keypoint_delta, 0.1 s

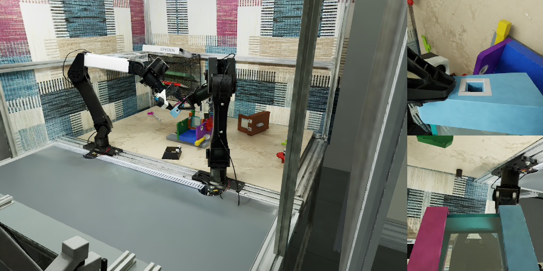R -93 355 1276, -85 48 21, -18 10 -98, 87. L -121 365 1283, 70 71 -1, -69 69 20, 60. Camera 576, 0 37 93, 100 0 0

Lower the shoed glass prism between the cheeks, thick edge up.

R501500499498502487503500513 L499498500490509501510488495
